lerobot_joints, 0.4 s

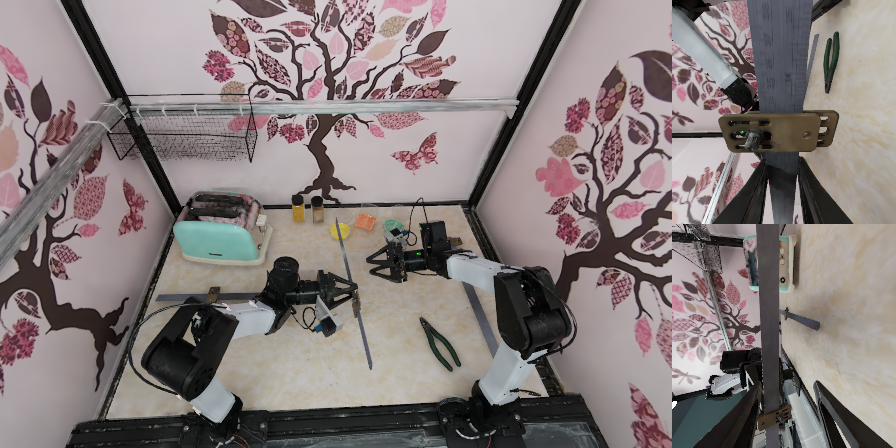R joints 13 102 60 -5 -67 46, 350 -69 159, 6 96 -27, -3 -27 -96, 52. L joints -29 92 35 44 54 94, 266 0 171, 11 -98 -14, -11 12 -99, 27. Camera -147 64 889, 67 -3 -74, -3 -100 2
{"right_j1.pos": 12.8, "right_j2.pos": 102.0, "right_j3.pos": 60.1, "right_j4.pos": -4.7, "right_j5.pos": -67.4, "right_j6.pos": 46.4, "right_grip.pos": 58, "left_j1.pos": -29.2, "left_j2.pos": 91.5, "left_j3.pos": 35.0, "left_j4.pos": 44.1, "left_j5.pos": 53.9, "left_j6.pos": 94.4, "left_grip.pos": 30}

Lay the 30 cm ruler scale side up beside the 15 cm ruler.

{"right_j1.pos": 8.4, "right_j2.pos": 102.5, "right_j3.pos": 64.0, "right_j4.pos": -27.6, "right_j5.pos": -57.1, "right_j6.pos": 26.8, "right_grip.pos": 59, "left_j1.pos": -30.7, "left_j2.pos": 78.5, "left_j3.pos": 32.9, "left_j4.pos": 22.5, "left_j5.pos": 42.9, "left_j6.pos": 95.0, "left_grip.pos": 0}
